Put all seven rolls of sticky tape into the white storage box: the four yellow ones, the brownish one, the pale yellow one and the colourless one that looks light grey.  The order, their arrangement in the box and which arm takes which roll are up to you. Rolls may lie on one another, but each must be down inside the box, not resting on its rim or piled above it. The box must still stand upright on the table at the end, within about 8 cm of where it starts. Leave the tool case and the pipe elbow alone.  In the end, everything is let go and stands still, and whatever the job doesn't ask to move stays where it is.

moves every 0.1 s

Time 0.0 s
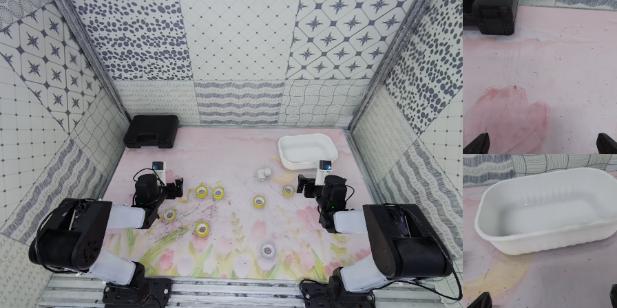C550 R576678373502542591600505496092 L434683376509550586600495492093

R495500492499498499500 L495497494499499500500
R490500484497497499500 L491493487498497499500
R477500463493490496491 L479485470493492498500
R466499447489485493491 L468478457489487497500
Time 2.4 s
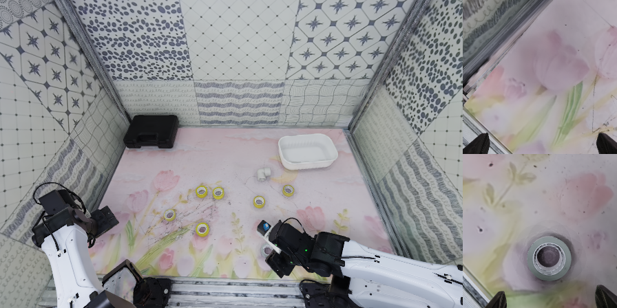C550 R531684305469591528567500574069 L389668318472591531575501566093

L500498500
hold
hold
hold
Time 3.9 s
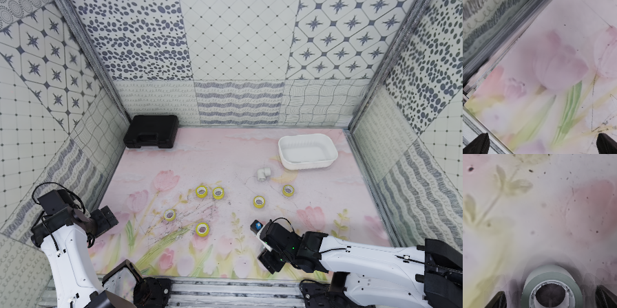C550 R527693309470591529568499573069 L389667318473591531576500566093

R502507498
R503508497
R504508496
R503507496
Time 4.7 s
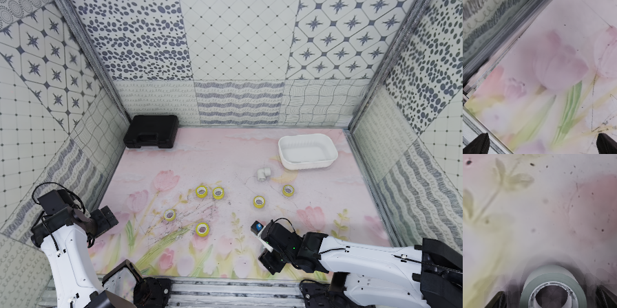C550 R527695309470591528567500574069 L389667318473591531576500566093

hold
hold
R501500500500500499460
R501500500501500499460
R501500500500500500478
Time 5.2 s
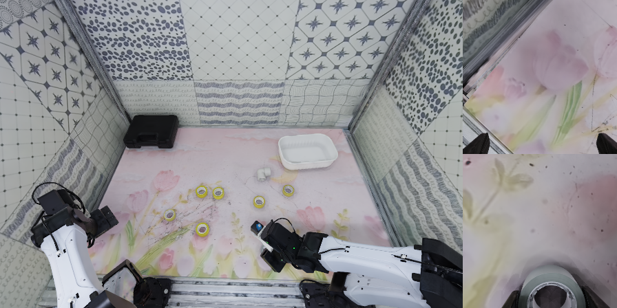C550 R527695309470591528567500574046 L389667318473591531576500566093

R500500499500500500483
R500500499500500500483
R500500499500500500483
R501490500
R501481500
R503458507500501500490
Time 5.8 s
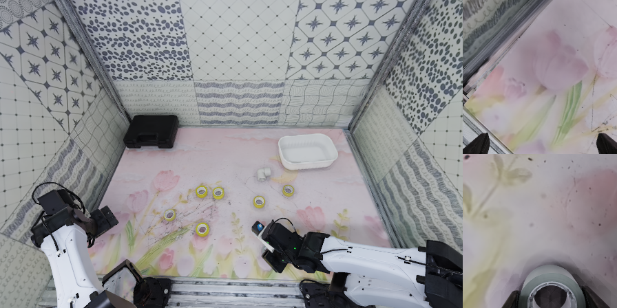C550 R528693309471592527567500574046 L389667318473591531576500566093

R502437516501503501490
R510434536501505501490
R522445548499506498490
R532467557497506495490
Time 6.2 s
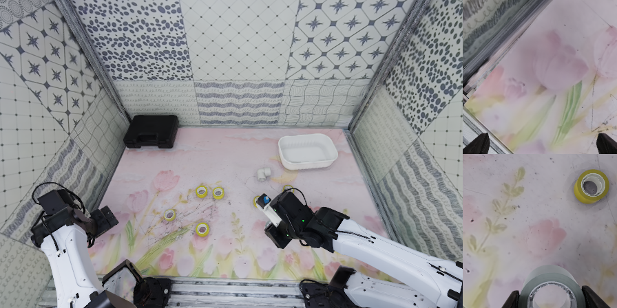C550 R532673324471589534576500565046 L389667318473591531576500566093

R531479560496504495490
R527487563497503498490
R524488567499503500490
R522489571501504501490
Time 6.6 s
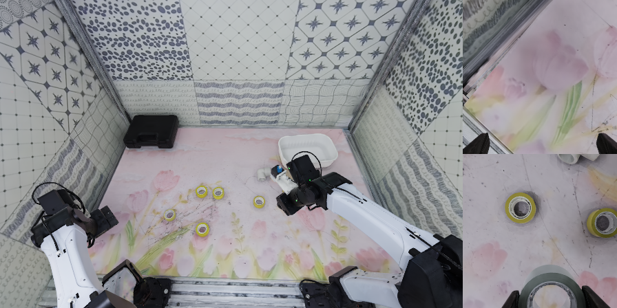C550 R544670345479592532583499555046 L389667318473591531576500566093

R521490575502505502490
R520491577503506502490
R521491579503507502490
R521492580504507502490
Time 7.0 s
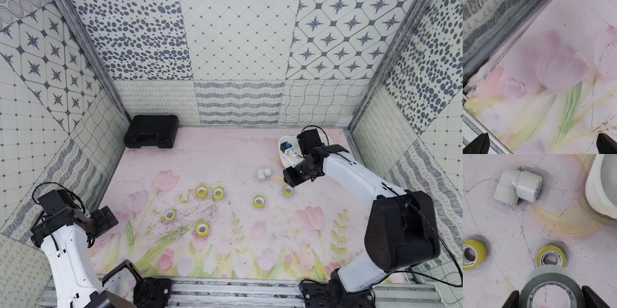C550 R554670370483592534589499546046 L389667318473591531576500566093

R523493580503508502490
R523495576502507501490
R523497572501507501490
R520499559500505501490
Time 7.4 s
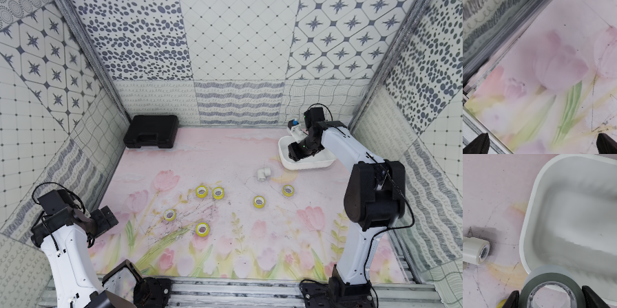C550 R563669396486591539593498537046 L389667318473591531576500566093

R517500548498504501490
R511501530497502501490
R506501519
R502502505497500501490
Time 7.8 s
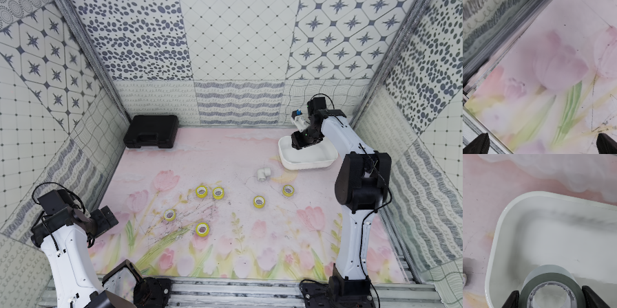C550 R568670408488591539594498533046 L389667318473591531576500566093

hold
hold
hold
R499500502
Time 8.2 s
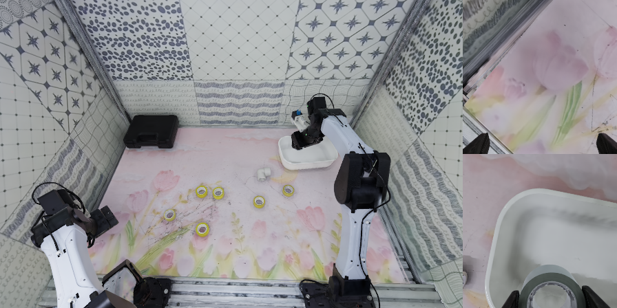C550 R568670407488592538594499533046 L389667318473591531576500566093

R499500503
R499500502
hold
hold
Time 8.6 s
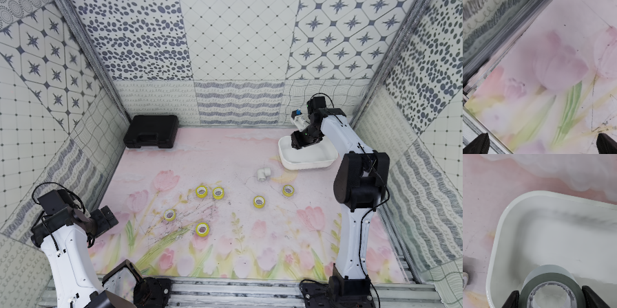C550 R568670408487592538594500533046 L389667318473591531576500566093

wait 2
R499511505
R497522510
R494544520501501500490
R490560528501502500490
R489558527
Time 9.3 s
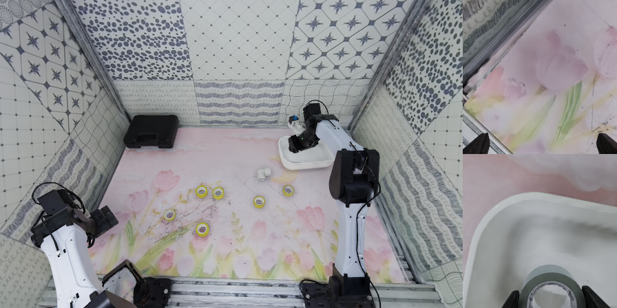C550 R568684412487593536594501533046 L389667318473591531576500566093

R490548524502502500490
R490522520505501500490
R491502519507501500490
R493502511504501500514
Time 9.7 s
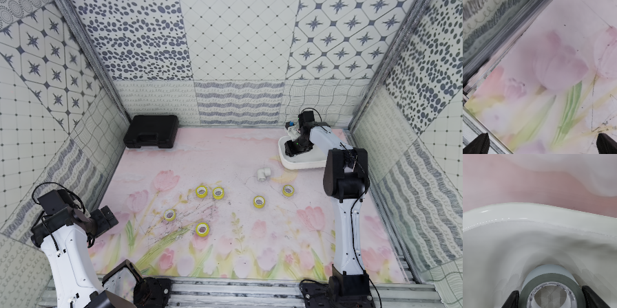C550 R567694417487592537595501532047 L389667318473591531576500566093

R494503506502501499512
R495491503502501499510
R495480502
R496457499
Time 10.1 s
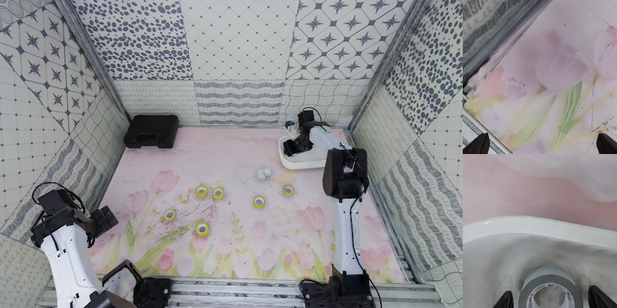C550 R566692418487592538595501532058 L389667318473591531576500566093

R497436494
R496428476501501499505
R494425457500501499505
R491441434500501499510
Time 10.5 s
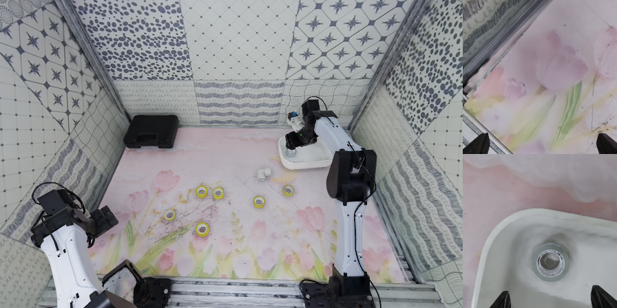C550 R566675412486592538595501532064 L389667318473591531576500566093

R488460422501501499508
R487486417501502499511
R486499424503502499508
R487510433505503499507
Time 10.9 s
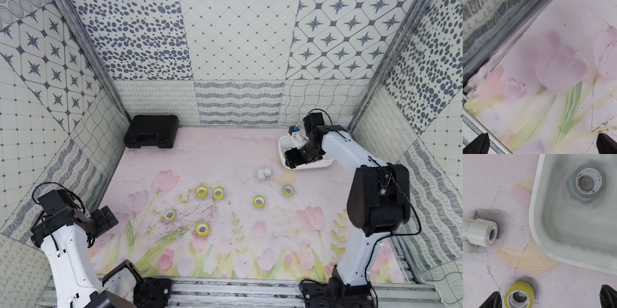C550 R561672383485594532594503533077 L389667318473591531576500566093

R487515437507503499500
R488527455508503499500
R490538471509504499500
R493541495509504499500
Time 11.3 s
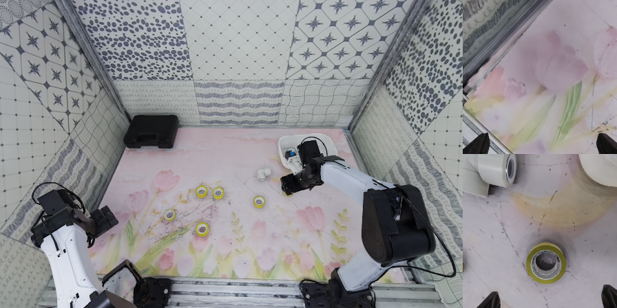C550 R556684364486594532594503533079 L389667318473591531576500566093

R495540508508504499500
R496526517509503499500
R497520515507502499500
R498510508506502499500
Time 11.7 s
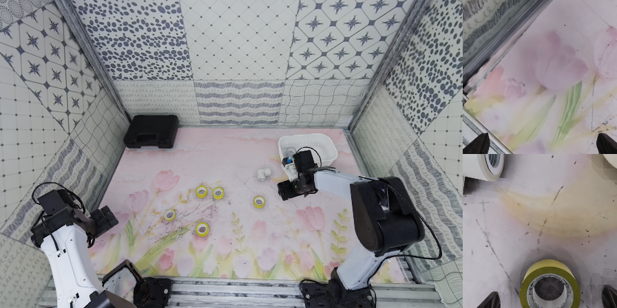C550 R555694367486592536595502532079 L389667318473591531576500566093

R499504505505502499500
R500503500503502498500
R500503497
R501504495
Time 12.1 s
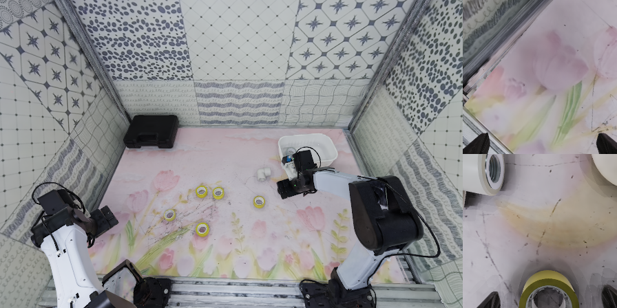C550 R555694369486591539595501531079 L389667318473591531576500566093

R501505495
R502503496
hold
hold
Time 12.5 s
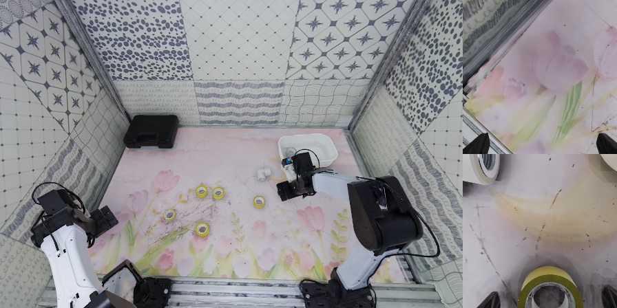C550 R555695367488592538595500530079 L389667318473591531576500566093

R500498501
hold
hold
hold
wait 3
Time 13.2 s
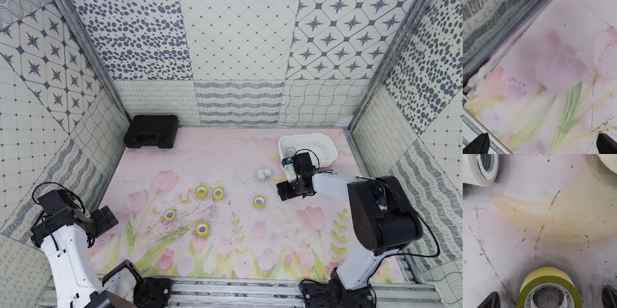C550 R555695368489591539595499530079 L389667318473591531576500566093

R500499500500499501460
R499499500500499501460
R500499500500499501467
R500499500500500500484
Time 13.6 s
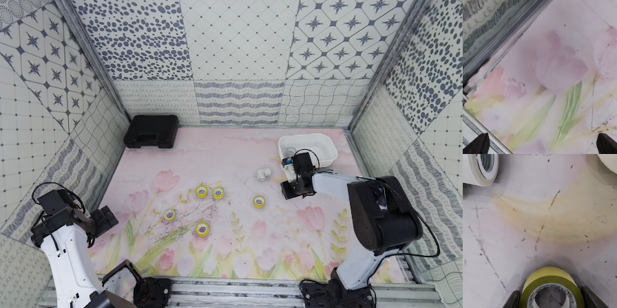C550 R555695368489591539595499530045 L389667318473591531576500566093

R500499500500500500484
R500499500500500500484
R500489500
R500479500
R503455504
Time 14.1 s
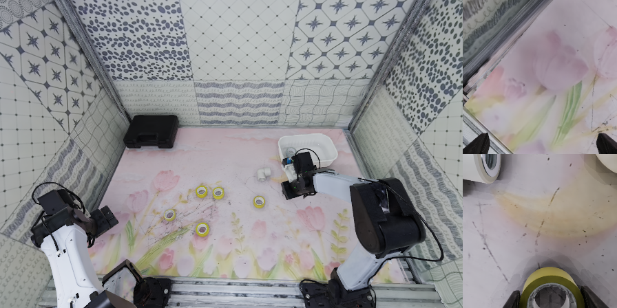C550 R555692367489592538595499530045 L389667318473591531576500566093

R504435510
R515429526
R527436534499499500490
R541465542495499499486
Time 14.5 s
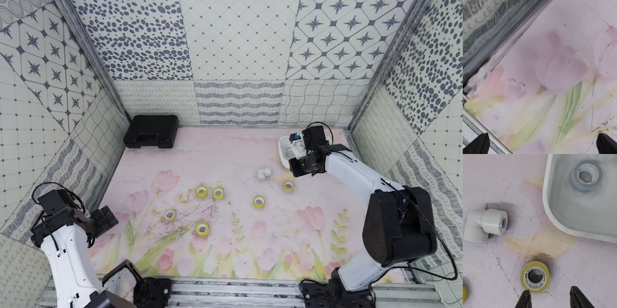C550 R561666379489587547596497528029 L389667318473591531576500566093

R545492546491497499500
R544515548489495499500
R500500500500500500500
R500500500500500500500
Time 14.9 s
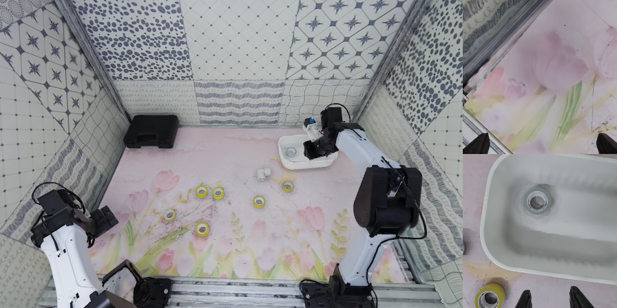C550 R571667386490590541596498528029 L389667318473591531576500566093

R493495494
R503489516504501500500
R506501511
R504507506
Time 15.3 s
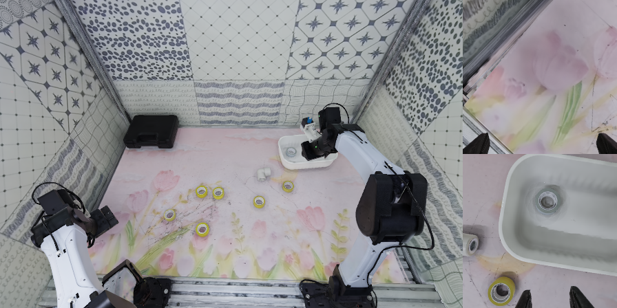C550 R571662389490588546596497528029 L389667318473591531576500566093

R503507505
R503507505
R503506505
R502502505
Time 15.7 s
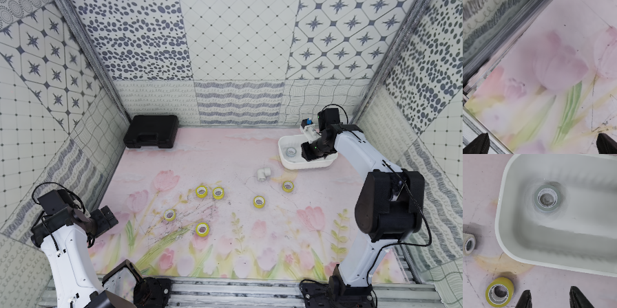C550 R572665390490589544596497527029 L389667318473591531576500566093

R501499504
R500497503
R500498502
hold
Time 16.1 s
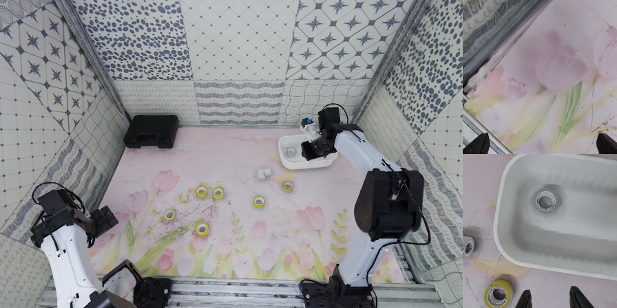C550 R572664391490589545596497527029 L389667318473591531576500566093

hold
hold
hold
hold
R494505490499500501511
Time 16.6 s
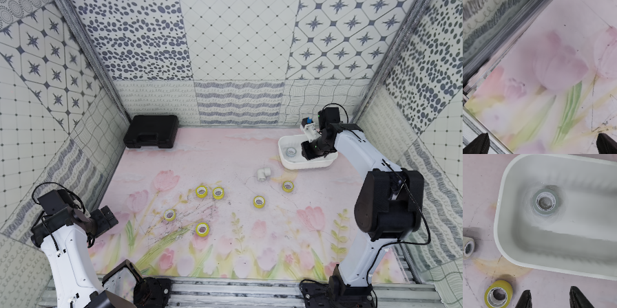C550 R572664391490589545596497527031 L389667318473591531576500566093

R488509482498500501511
R476520461497499501532
R464524443496498501527
R462534449498498501529
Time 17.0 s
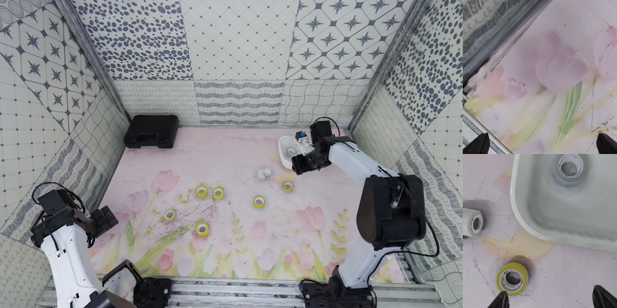C550 R564674378489592538596500529068 L389667318473591531576500566093

R467544467501499501515
R481552491502501501508
R489554504503502500500
R494541512504502500500
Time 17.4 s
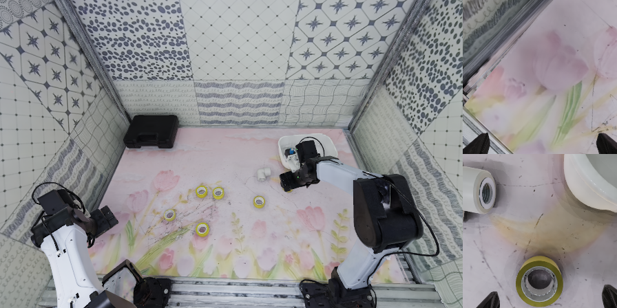C550 R558690373488592536595501530080 L389667318473591531576500566093

R496529510504502500500
R496513506503501500500
R497506502
R497505497
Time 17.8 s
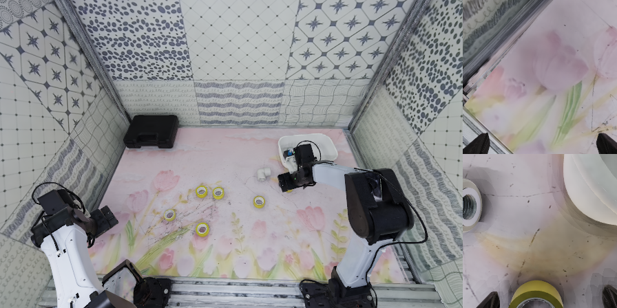C550 R557694376488591540596500529080 L389667318473591531576500566093

R498506494
R498506493
R498507492
R499507492
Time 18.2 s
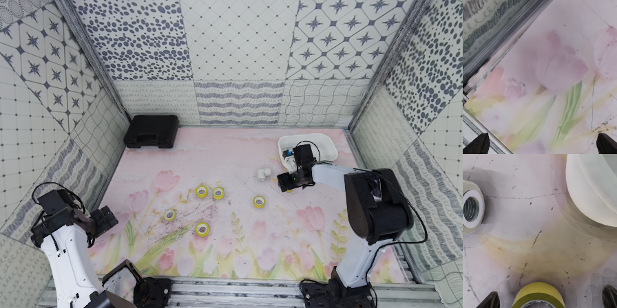C550 R557694376488591540596500529080 L389667318473591531575500566093

R500506493
R501503497
hold
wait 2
R498500495500499501500
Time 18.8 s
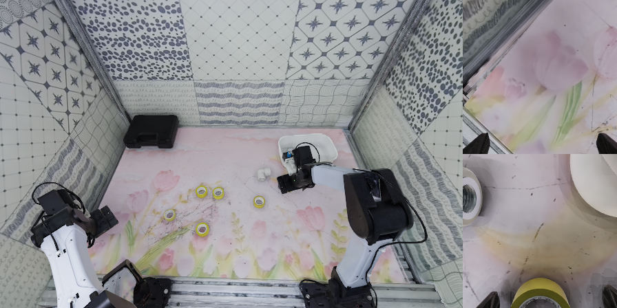C550 R557695375489591539596500529080 L389667318473591531575500566093

R497500490
R496499489500498501492
R495495491501498501492
R496495491500498500495
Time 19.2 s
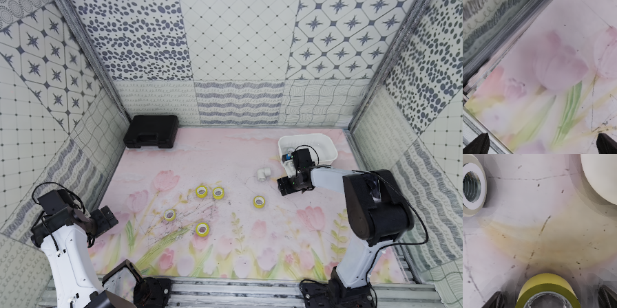C550 R556696373488591539596500530072 L389667318473591531575500566093

R499495492
R499495494
R500495495
R500495495
R500495495
R500495496
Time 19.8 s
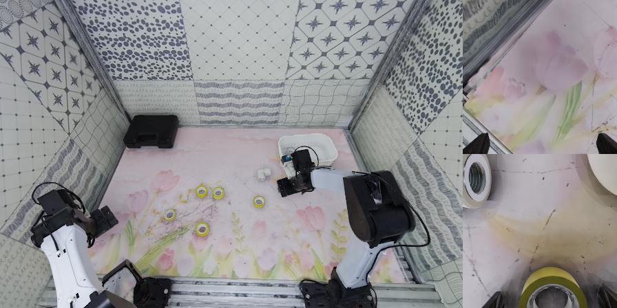C550 R555696371488592538595500530072 L389667318473591531575500566093

R500495498
R500495501
R500496503
R500498503
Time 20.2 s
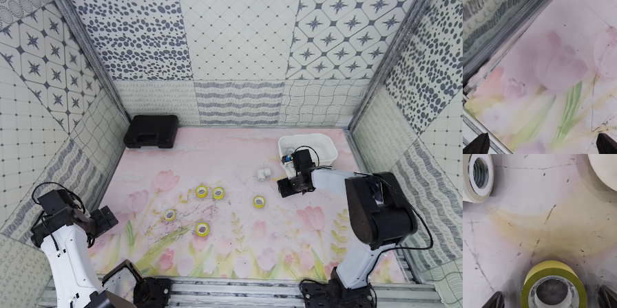C550 R555695371488592538595500530072 L389667318473591531575500566093

R500498503
R500499502
R500499502
R500499502
R500499502
R500499502
R500499502
R500499502
hold
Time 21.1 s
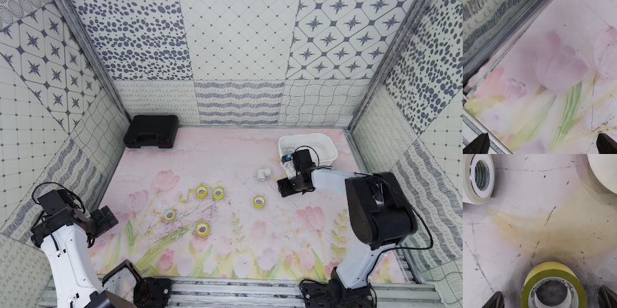C550 R555695371488591539595500531072 L389667318473591531575500566093

hold
hold
hold
R500500500500500501460
R500500500500500501460
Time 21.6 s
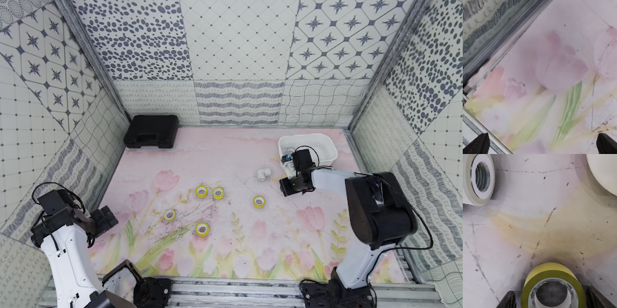C550 R555695371488591539595500531049 L389667318473591531575500566093

R500500500500500500475
R499500500500500500484
R499500500500500500484
R500500500500500500484
R500490500
R500481500
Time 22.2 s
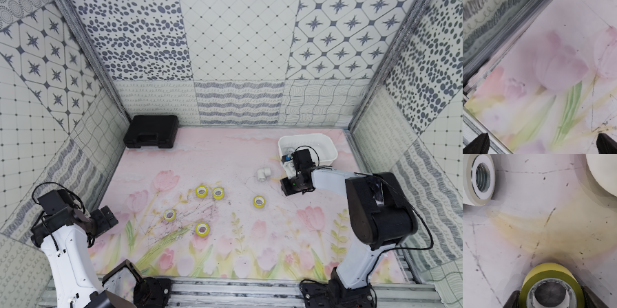C550 R555694371488591539595500531045 L389667318473591531575500566093

R502457503
R504437507
R514430519
R526435525
